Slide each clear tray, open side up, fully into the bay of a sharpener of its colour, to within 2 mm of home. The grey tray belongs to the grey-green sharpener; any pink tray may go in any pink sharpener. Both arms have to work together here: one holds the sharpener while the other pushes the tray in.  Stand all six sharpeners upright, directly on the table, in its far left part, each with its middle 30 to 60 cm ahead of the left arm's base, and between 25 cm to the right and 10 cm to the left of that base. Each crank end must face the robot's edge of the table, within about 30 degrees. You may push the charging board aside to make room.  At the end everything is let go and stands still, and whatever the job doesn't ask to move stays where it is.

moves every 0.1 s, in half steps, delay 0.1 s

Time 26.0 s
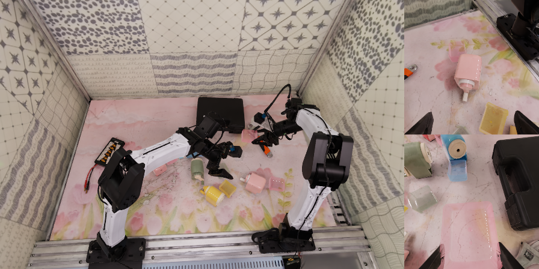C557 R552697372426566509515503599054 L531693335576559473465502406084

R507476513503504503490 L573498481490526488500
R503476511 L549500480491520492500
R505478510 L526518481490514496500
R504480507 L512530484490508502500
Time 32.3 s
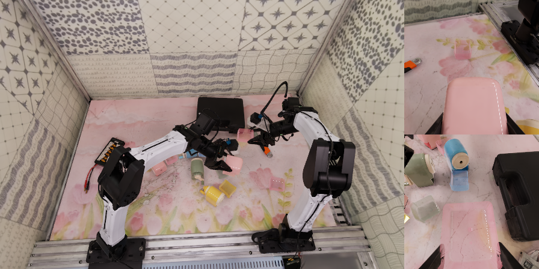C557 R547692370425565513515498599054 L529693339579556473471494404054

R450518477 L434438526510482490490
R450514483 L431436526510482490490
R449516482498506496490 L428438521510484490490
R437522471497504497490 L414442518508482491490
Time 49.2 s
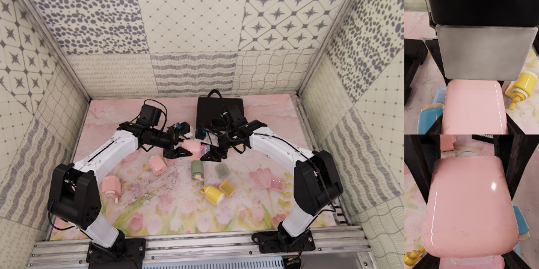C557 R497688349425566498498501600064 L490681350584554502504497400054

R536514506499504499505
R555518505499504501500
R572526505497506506500
R578532499498506511500
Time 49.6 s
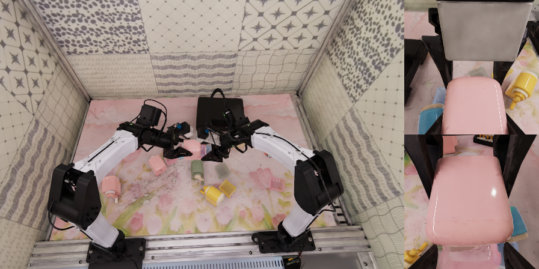C557 R500689350423564497497501600069 L490681350584554502504497400054

R556520495499502510480
R534508493502500507480
R511500494503500503462
R504504490501502499473
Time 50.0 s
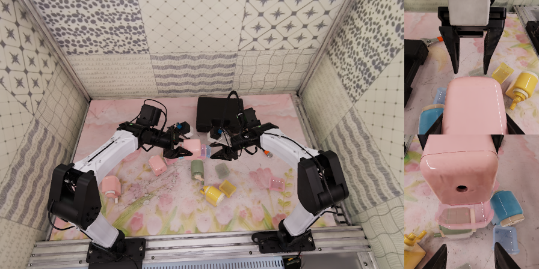C557 R507691351419559497498502600043 L490681351584554502504497400054

R488508489498504496486
R475508485497504494500
R463510487496506493500
R462512494497508492500
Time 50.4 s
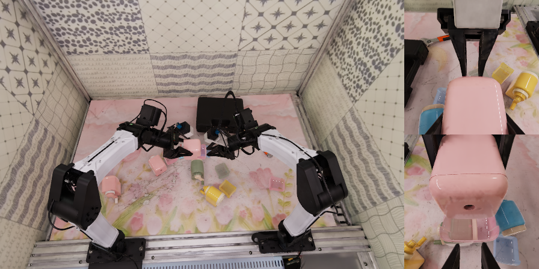C557 R503690350418556496495500600023 L490681351584554502504497400054

R468514502495512490500
R472516509497514489500
R479516513498512490500
R478514512498510493500 L504498498
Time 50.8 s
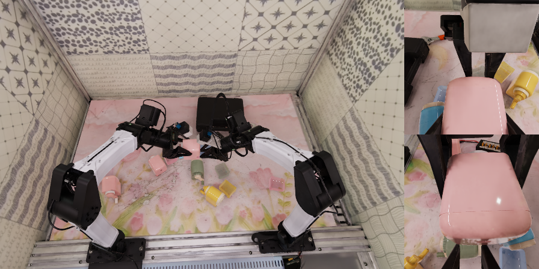C557 R497690348418558496496501600023 L489682351584555503505497400054

R480510509500506494500 L507496496
R482508508501506496500 L510492495
R505508510 L511492494500504494490
R527506509 L511490494500504494490
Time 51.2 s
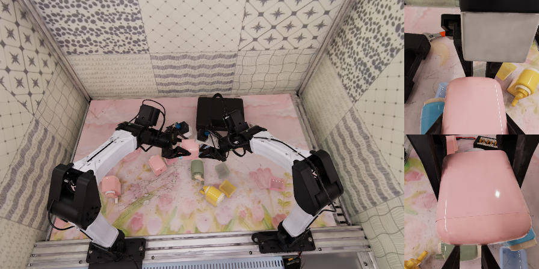C557 R496691349419559497498503600023 L488683351583556504507497400054

R550506508 L511490494500504494490
R564506508 L510492493500504494490
R569508502 L503496494
R563508494 L490504505
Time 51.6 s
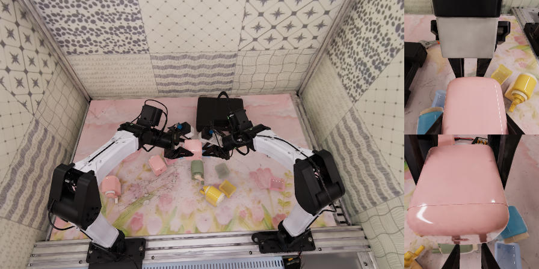C557 R500690351418558498498500600023 L491681350585552500502497400054

R556512484496502493508 L483510512499492507490
R549514483496502493508 L485510510499494507490
R545516482493502493500 L485510510500494508490
R543516483493502493500 L486510509500494508490
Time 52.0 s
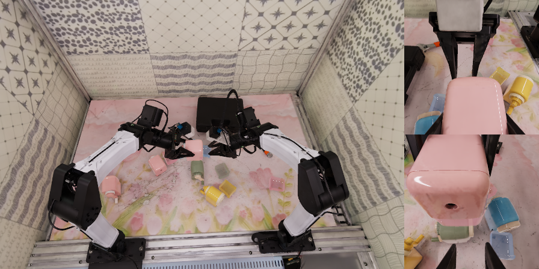C557 R506689352418557499497499600030 L491680349586551499501496400054

R542514485493504493500 L490508507500496506490
R539514485494504492500 L493506504
R539514485494504492500 L497504503
R535514483494504492500
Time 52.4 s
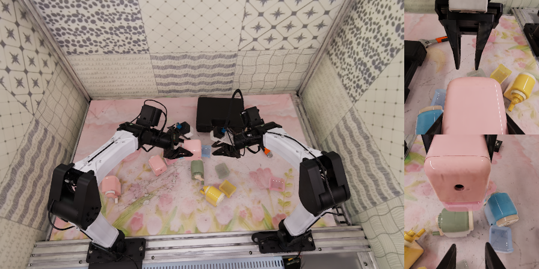C557 R510689352418557498497499600030 L490681350585553501504496400054

R529514484493504493500
R524514484491504492500
R521514484491504492500
R521514484491506492500
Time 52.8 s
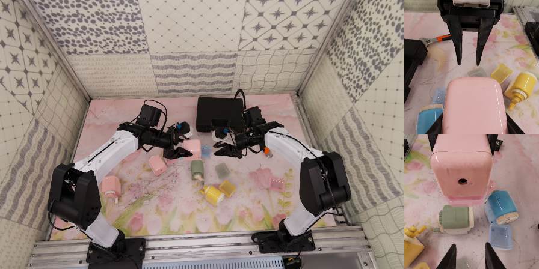C557 R511689352418557498496498600030 L490681350584554501504496400054

R521512487493506493500
R518512490494506492500
R513510495496504493500
R507510498497504494500
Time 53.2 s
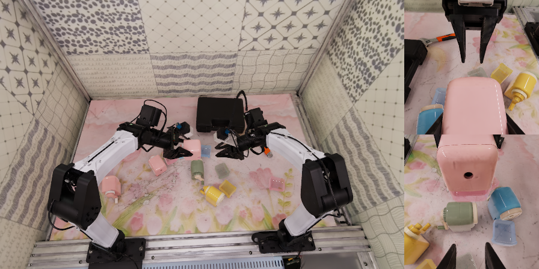C557 R513690350418558497497501600030 L490681350584554501504496400054

R506508500
R504506501
hold
hold
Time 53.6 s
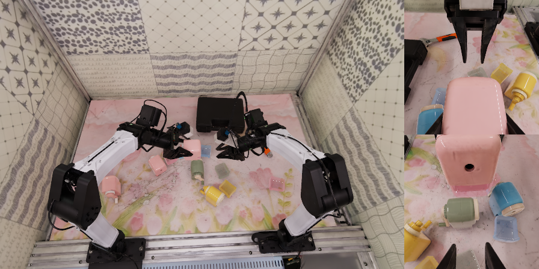C557 R513691350420559497498502600030 L490681350584554501504496400054

hold
hold
L479504522501486501490
L460506545501472501490
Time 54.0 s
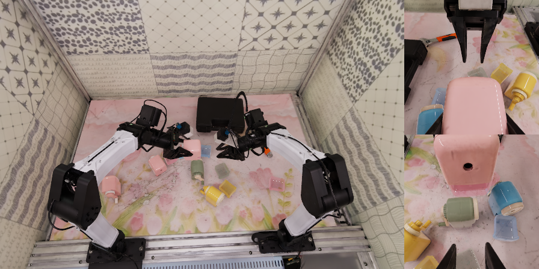C557 R514691350420560498499502600030 L490681350584554501504497400054

L440512561501460501490
L427516569501452501490
L445506550503462500490
L448500550504460498490
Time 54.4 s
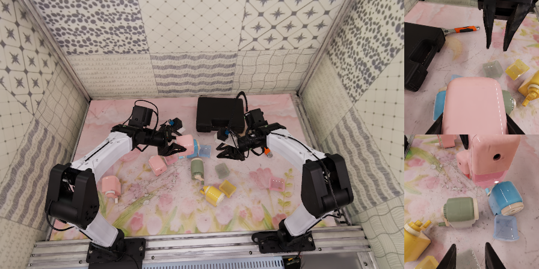C557 R514691350420560498499502600030 L481685358582555515520496402054

L445498555506458497490
L449498548504462498490
L441500557504458498490
L438502560504456498490
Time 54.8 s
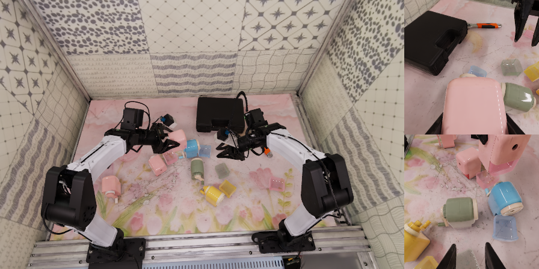C557 R514691350420560498499502600030 L475687364579554527535495407054

L446500551504462498490
L442506556504460498490
L440512558503456500490
L445516553503460500490
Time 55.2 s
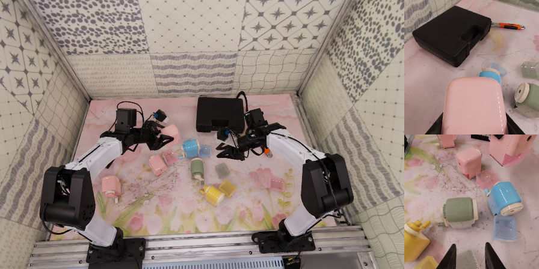C557 R514691350420560498499502600030 L466689371573554542553495415054

L437518559501456501490
L430520566503452500490
L439520556503460500490
L434526559500456500490
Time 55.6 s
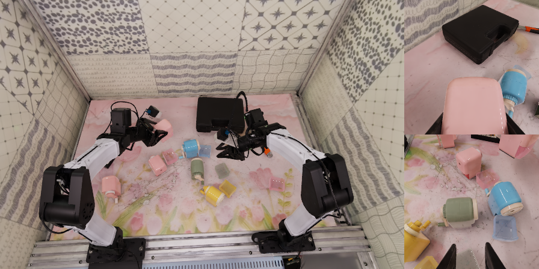C557 R514691350420560498499502600030 L458690379564554555567496426054

L430524563500454500490
L439520556501458499490
L433512563506456500490
L429502570508454500490
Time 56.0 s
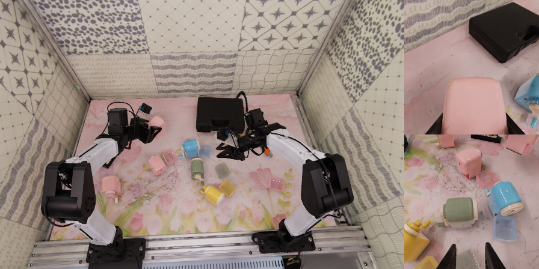C557 R514691350420560498499502600030 L450694385553555565579495439054

L435498566508458500490
L427500572508452500490
L420496576511450500490
L431492567511456500490
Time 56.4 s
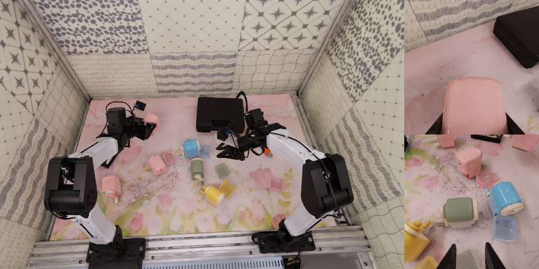C557 R514691350420560498499502600030 L442697392541556572589496454054

L426500567511454500490
L421506569511450500490
L431502564511456500490
L426512565510454501490
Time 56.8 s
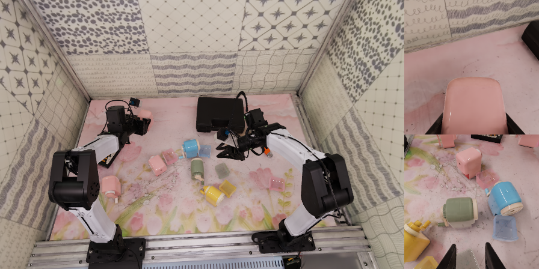C557 R514691350420560498499502600030 L435699398529555578595496468054

L423516565511452502490
L434510556513460501490
L438526549513462501490
L438536546513462501490
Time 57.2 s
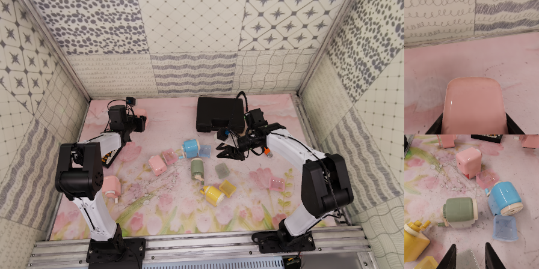C557 R514691350420560498499502600030 L427705405514556581599497485054

L447550536510468501490
L457560523507474501490
L465544514510480501490
L472536509509484503490
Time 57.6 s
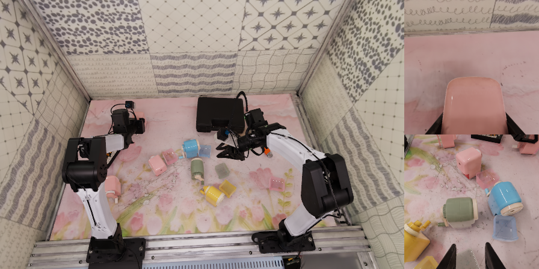C557 R514691350420560498499502600030 L423715408506556582600497495054

L476542502504486501490
L477548495499486501490
L488534492497492503490
L500520489497498503490
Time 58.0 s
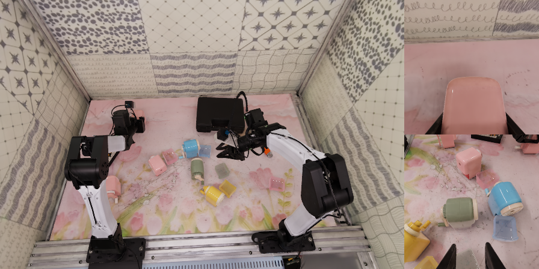C557 R514691350420560498499502600030 L422715411504551586600497497054

L500520486496498504527
L497520486494496503527
L493520487494494503520
L493516490497494503500
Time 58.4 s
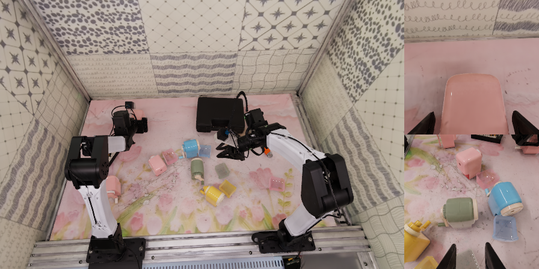C557 R514691350420560498499502600030 L422715411504551586600497497080

L493516490497494503500
L493516490497494503500
L493512493
L494506497
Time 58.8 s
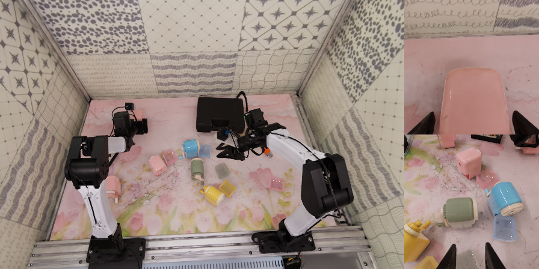C557 R514691350420560498499502600030 L421717410504552585600498497080

L486502500500492500500
L476500502500490500500
L480470506501492499500
L485440510504494498500
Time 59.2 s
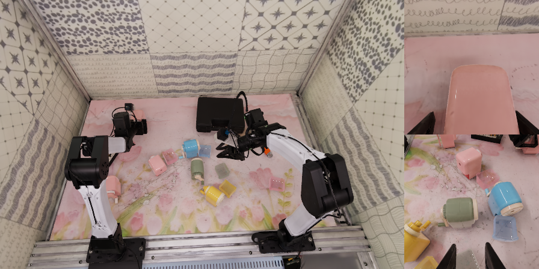C557 R514691350420560498499502600030 L420717410501552585600499500080

L490438513504496498500
L496406510507502498500
L503388506508506500500
L507386498507510498500
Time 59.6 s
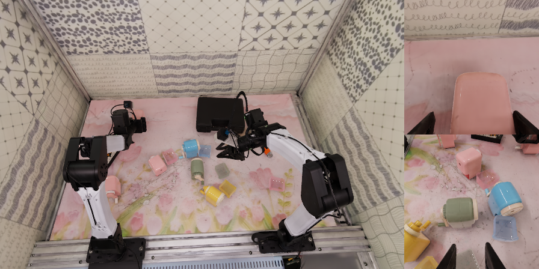C557 R514691350420560498499502600030 L420713410500553585600499500080

L523406475503524500500
L540432452499538499500
L537462452496536499500
L542482444493542499500
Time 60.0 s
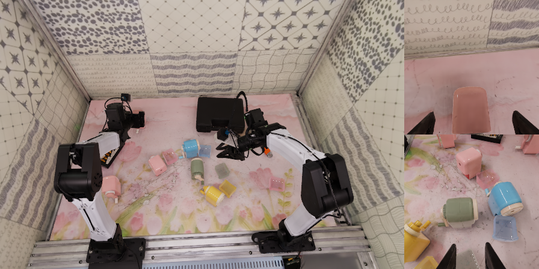C557 R514691350420560498499502600030 L423699407508550586600500491080

L549488439493548499500
L559490429496554499500
L563482427499558499500
R494504486501506493505 L566480427501562499500
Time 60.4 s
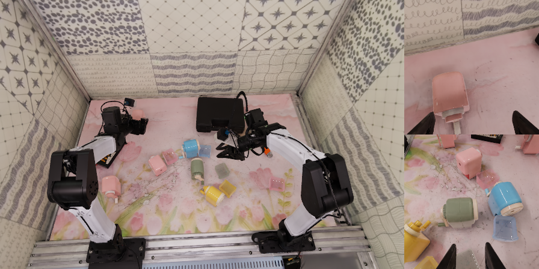C557 R514691350420560498499502600030 L430699398525553581596499471080

R488506469502514483505 L566482427501562499500
R487508455502526474510 L568486422500564497500
R486506451502534469507 L571486419500564497500
R497514453497542462511 L575484417500566497500
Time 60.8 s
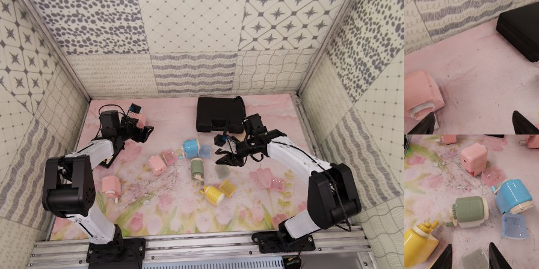C557 R512691343423564501503502600040 L439698389546554571584499446080

R504522455493548458508 L579482416500566497500
R509526456490552458512 L579480416501566496500
R513528454489554456508 L578474417501568496500
R513520457490556458512 L577478416501568496500
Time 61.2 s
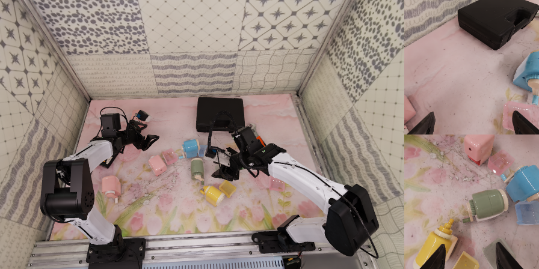C557 R510691333434575509516502599053 L446698380562554557568499427080

R510510460492556462508 L574480416500566494500
R512514461490556461511 L571486413498564493500
R510514469492554462507 L567492412496562493500
R510508487496544472500 L549492431494548492500
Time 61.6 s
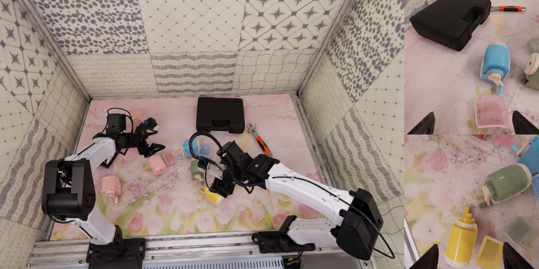C557 R509694321453587515537504593069 L457698369576555534541500409080

R511510494496538475506 L542496438493542490500
R510510495496534477505 L538502442491538492500
R503504491499528480500 L539500444491536492500
R501500496501522484500 L533496454491530492500
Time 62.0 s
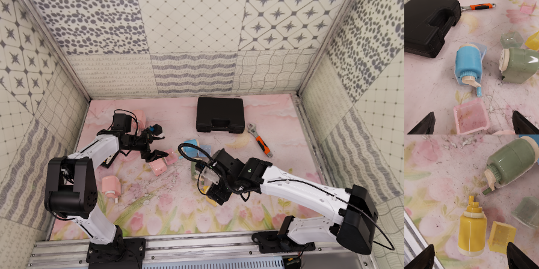C557 R509695316465592516550504586076 L463699361581556519522500403080

R504508507502516489500 L526496458491524489500
R503512514505512491500 L520496464491520489500
R502516516505506494500 L519498465491518489500
R502520516505504494500 L519498465491516489500
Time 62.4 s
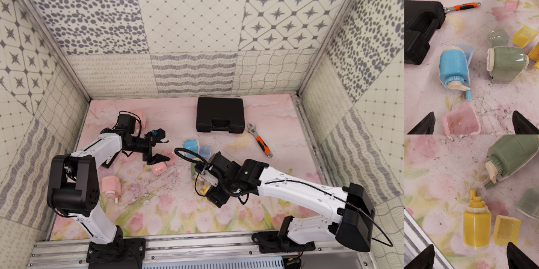C557 R510696314469594516555504583076 L466700358582556511512501401080

R502524516505504494500 L517498467491514489500
R500524514505502494500 L517498467490514490500
R498522514505502494500 L517500467488514489500
R496518516505502494500 L515500470487510490500
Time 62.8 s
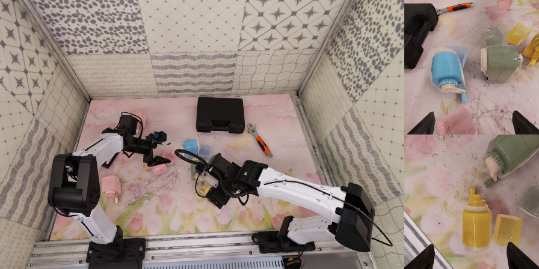C557 R510698314470594515556504583076 L467700356582556507507503400080

R496514516507502496500 L513496474487508490500
R498512514506502497500 L511494477487506490500
R499510516506502497500 L509494478487504490500
R499508516506502497500 L509494481487504490500
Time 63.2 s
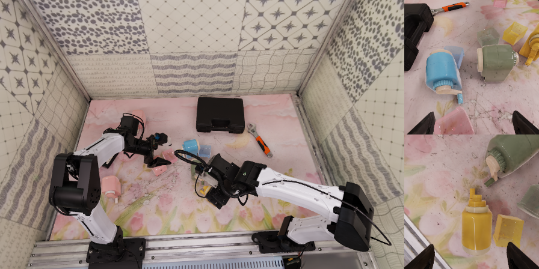C557 R510699314471594515556504583076 L467701355582556505504503400080

R498508514507502496500 L509494481487504490500
R498508511506502497500 L508494483487504490500
R499506510504502496500 L505494489491502492500
R502502507 L504492496497502494500
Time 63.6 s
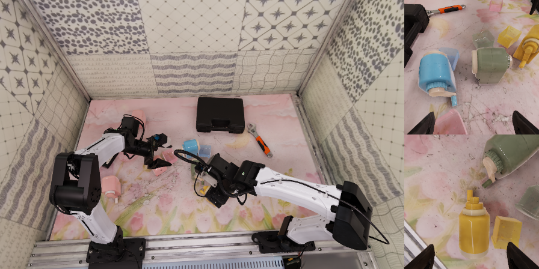C557 R510700315472594517556503583076 L468701352584554502503498400080

L501492501
L500494503
L499498504
hold
